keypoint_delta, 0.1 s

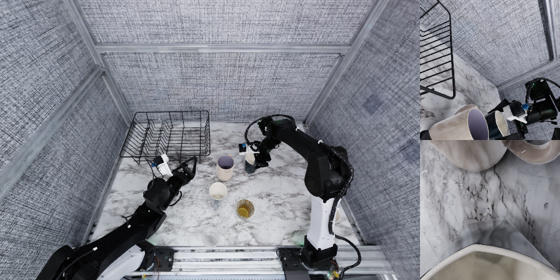R 211 704 455, -33 94 -3, -3 2 100, 81. L -84 581 362, 46 4 89, 47 -86 -20, 95. Camera 795, 0 77 64, 100 0 0

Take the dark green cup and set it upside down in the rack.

R499477497490498545492494463 L516480496484457487525470504
